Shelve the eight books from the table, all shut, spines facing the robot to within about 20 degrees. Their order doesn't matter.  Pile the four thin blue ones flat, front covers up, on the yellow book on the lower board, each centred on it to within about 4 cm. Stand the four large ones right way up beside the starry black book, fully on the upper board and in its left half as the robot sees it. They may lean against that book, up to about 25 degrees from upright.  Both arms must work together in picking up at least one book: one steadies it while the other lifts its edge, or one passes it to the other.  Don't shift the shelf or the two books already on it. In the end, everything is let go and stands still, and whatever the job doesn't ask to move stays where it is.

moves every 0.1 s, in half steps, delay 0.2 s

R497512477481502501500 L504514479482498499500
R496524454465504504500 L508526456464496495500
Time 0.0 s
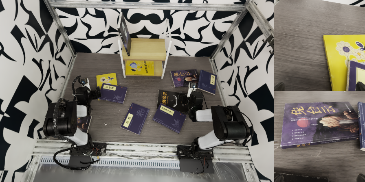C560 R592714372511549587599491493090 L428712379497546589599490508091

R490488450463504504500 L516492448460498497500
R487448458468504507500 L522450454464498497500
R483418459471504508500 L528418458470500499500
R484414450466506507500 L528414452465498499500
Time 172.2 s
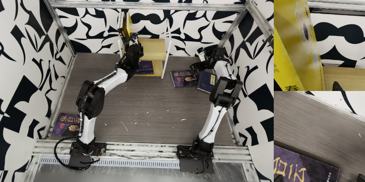C560 R612703425472574561590497544090 L500650424502504600600492498033

L482444397512486493500
R499504498 L485416362516490491513
L491388340521494487513
L488390382524494484507
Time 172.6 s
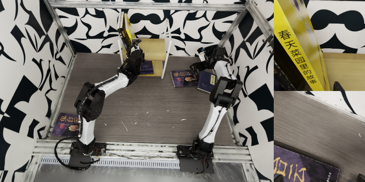C560 R612704425472574561590498544090 L502657412501510600600497499040

L482408434522492485500
L475436480517488489500
L469460493510486494500
L471460492510488494500
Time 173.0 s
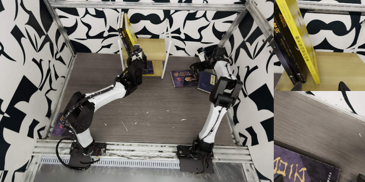C560 R612704424472574561590498544090 L505647398505504600600493495046

L472460494510488494500
L475460493510490494500
L482464492509492494500
L489470494507496495500
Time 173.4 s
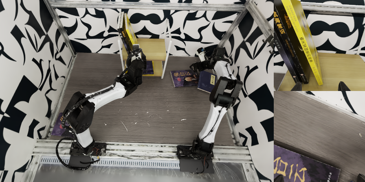C560 R612704424472574561590498544090 L503647398502502600600493498046

L494484496
hold
L504504500
L504504500
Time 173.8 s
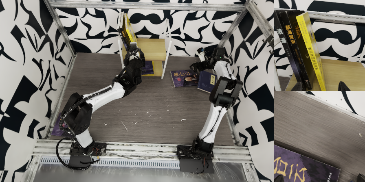C560 R612704424472574561590498544090 L501642397499498600599490501046

L504506500
L504506500
L503504501
L503504501
L503504501
L503504501
L503504501
L503504501
L503504501
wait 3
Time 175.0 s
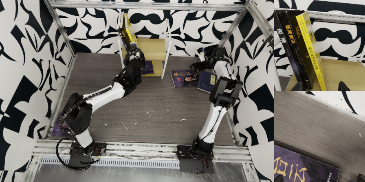C560 R612704424472574561590498544090 L501642397499499600600490501046

hold
R542512502490534502474
R587522506480566504474
R641526518482602503460
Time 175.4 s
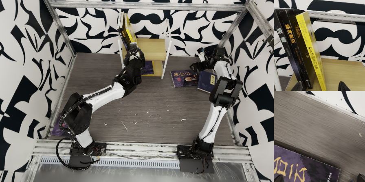C560 R612704424472574561590498543079 L501642397499499600600490501046

R683528531488624503460
R683546529494622502460
R661564523499612503467
R619570516502578499480
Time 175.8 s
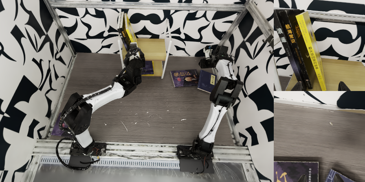C560 R627703427496578563600501506027 L501642397499499600600490501046

R593558522507550497500
R568556518507530495500
R552556511505520496500
R540542508504516494500
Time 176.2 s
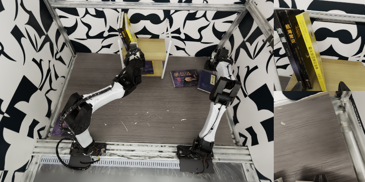C560 R641714428515580558596502472000 L501642397499499600600490501046

R529534508504512494500
R525532507502510495500
R524530505501510497500
R522528506501510497500
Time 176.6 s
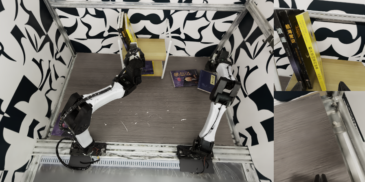C560 R644717428518579558595502468000 L501642397499499600600490501046

R522528506501510497500
R521524504501508497500
R517510504501506497500
R512496504
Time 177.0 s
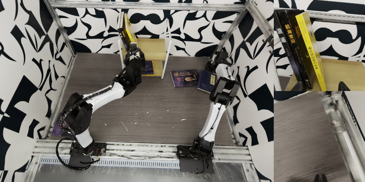C560 R645720429519580558594502467000 L501642397499499600600490501046

R507486506
R503486507
R500490504
R498496501
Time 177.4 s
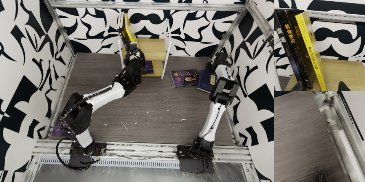C560 R647721429521579557593501464000 L501642397499499600600490501046

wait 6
R498516501
R498530501502500499500
R498536501
R497542499
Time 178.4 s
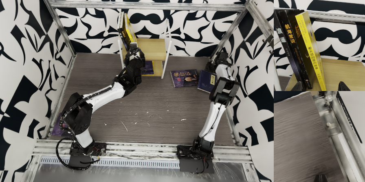C560 R647720429522578558593501464000 L501642397499499600600490501046

R497534499498500501500
R497534497
R489556474491500504500
R481576454483500507500
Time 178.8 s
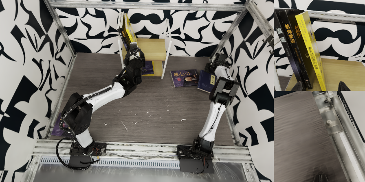C560 R647723429522578559593501464000 L501642397499499600600490501046

R480572452481500508500
R471570430478500509500
R465570408474500511500
R457568390472500511500
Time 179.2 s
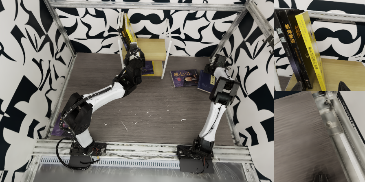C560 R647724430523575562593501464000 L501642397499499600600490501046

R456566386470500512500
R457566388470500512500
R455566391470500512500
R455566389470500512500
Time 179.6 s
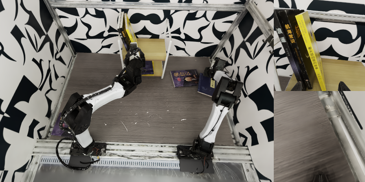C560 R644724420524574562593501464000 L501642397499499600600490501046

R454566387470500512500
R451566386470498512500
R453566385470498512500
R453564385470498512500
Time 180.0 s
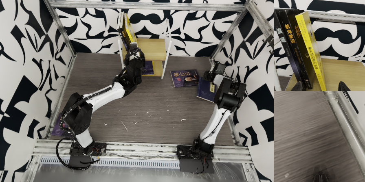C560 R641723411524575562593500464000 L501642397499499600600490501046

R453564385472498511500
R452566381470498512500
R450566378469498513500
R457568399467498514500
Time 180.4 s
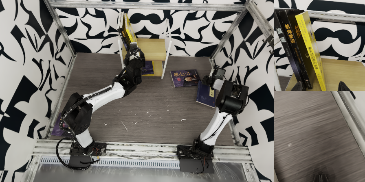C560 R637723402524575562593500464000 L501642397499499600600490501046

R465566419469498513500
R474558441472498511500
R475558443472498511500
R481530458478498509500
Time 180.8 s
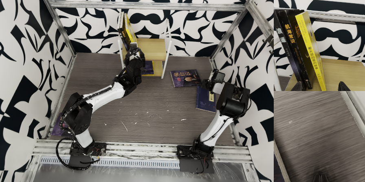C560 R635724395523576561593500464000 L501642397499499600600490501046

R485502474481498508500
R493466494487498505500
R503432518494498502500
R504434520
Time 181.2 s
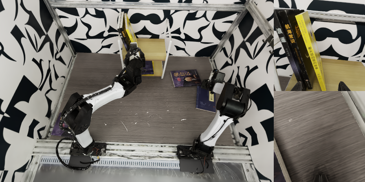C560 R634724394523578559593500464000 L501642397499499600600490501046

R505440522506498498500
R500458511
R499464509506498498500
R501460513509498496500
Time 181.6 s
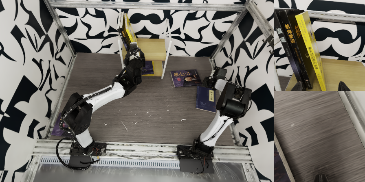C560 R635721395521581555593501463000 L501642397499499600600490501046

R502458516509498496500
R502460516509498496500
R502468514507498497500
R501482508
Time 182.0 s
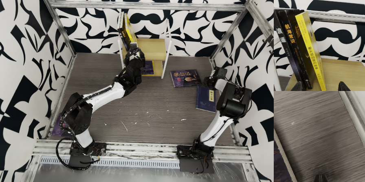C560 R635719395521580555593501463000 L501642397499499600600490501046

R499496503
hold
hold
hold
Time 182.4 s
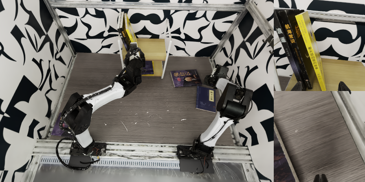C560 R635716396522579558593500464000 L501642397499499600600490501046

R498506475479478487514 L512546487479510522500
R499508451461458473508 L524594473457522543500
R505492433446438462530 L531628449440534559516
R517474424441428455523 L534640424430544567516
R527466418436420455539 L532634403429550564521
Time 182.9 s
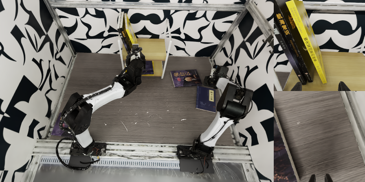C560 R634716393519584551597489481018 L503652396504513599600503495053

R530472410431416457526 L526626394428552557513
R527488403426412461538 L519618393428552551519
R521502397422410467525 L517610394429552544513
R517512394420408474521 L516606390428550536511
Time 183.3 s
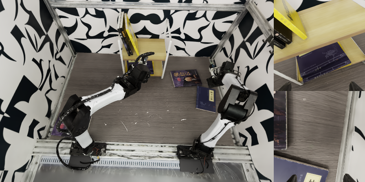C560 R638708387522589540593469518063 L509670385518545587593522470077

R517516394418406479509 L516612386425548533500
R519524393419404486505 L514622382422546532500
R518536391415404493500 L513624378419544529500
R524552410422414499500 L511614390426536526500
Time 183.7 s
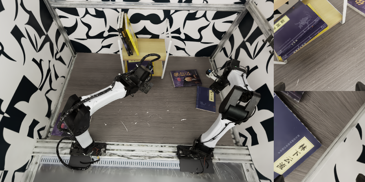C560 R642704377523595523569467565089 L513683373527573562579519442090

R527560429430424503500 L511600405433530521500
R519570440448450504500 L504564431454520514500
R509574442461470505500 L493536451470514512500
R496582443468486507500 L488512464484508509500
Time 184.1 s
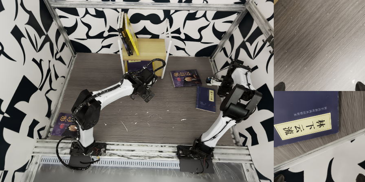C560 R647706370523597506533487594089 L517700360526593527567503426090

R490592444471494508500 L488504477490506506500
R492578454475498508500 L490506480492504507500
R495562461477500507500 L488506481494504507500
R496550465479500506500 L490506485496504506500
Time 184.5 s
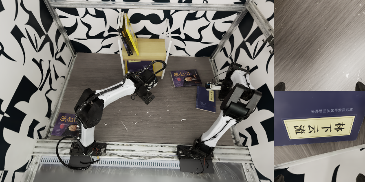C560 R646711367522598501527493596089 L517701358526594522565500424090

R496544463481500506500 L491504489497502503500
R496544463481502506500 L493504494
R495544461479502506500 L496502495
R496540463481502506500 L497502497
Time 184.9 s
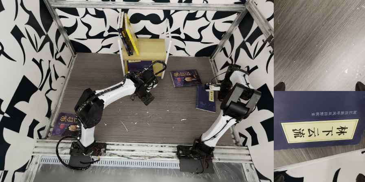C560 R646713367522598501526493596089 L516701356524595520564500423090

R494526470484502504500 L497502497
R494510481490500502500 L497502497
R496500491 L497502497
R497498497
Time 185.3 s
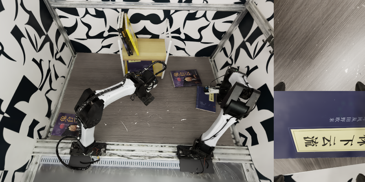C560 R646719363520598494527501596089 L516702356524595520564500423090

L501496502
L501494502
L501494502
L501494502
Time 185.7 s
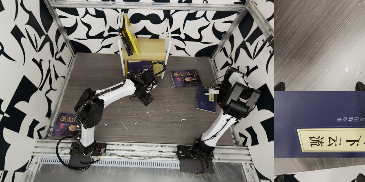C560 R646719362520598492527502596089 L516703355524595519564500423090

L503494501
L502494504
L503494503
L502496504
L501496502
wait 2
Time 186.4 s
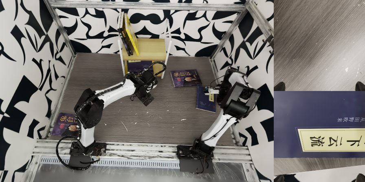C560 R646719362519598492527503596089 L516702355524595520564500423090

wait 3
R514498507504500498500
R527498513506498498500
R522514512
R517532506502500499500
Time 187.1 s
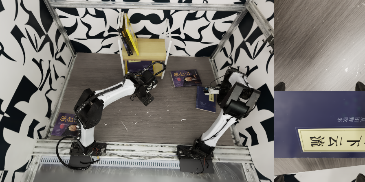C560 R646718362520598492527502596089 L516702355524595520564500423090

R510538503
R504538498
R500534496
R498530494502502504500
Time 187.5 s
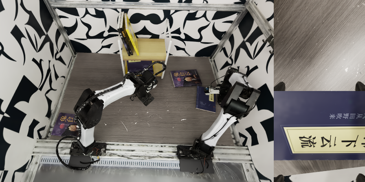C560 R648721363520598493526501596089 L516702355524595520564500423090

R481530497500500504500
R467532498497500508500
R455526505497496508500
R447520513499492507500
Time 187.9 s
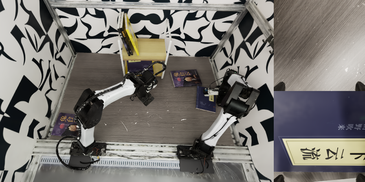C560 R647724362520598492526503596089 L516702355524595520564500423090

R429520516499486507500
R417520514499482507500
R409520509497478510500
R402520508496476510500
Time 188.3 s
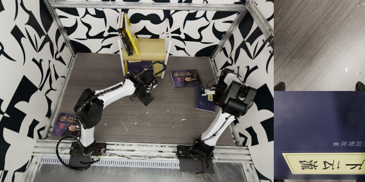C560 R641724366522597494521502598089 L516702355524595520564500423090

R400520504496476512500
R400518500495476513500
R399518496495476513500
R400518493495474513500
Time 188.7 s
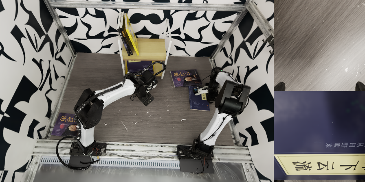C560 R631725369524597496511501599089 L516702355524595520564500423090

R399518490495474513500
R400518487493474514500
R401518484493474514500
R401516480492476512500
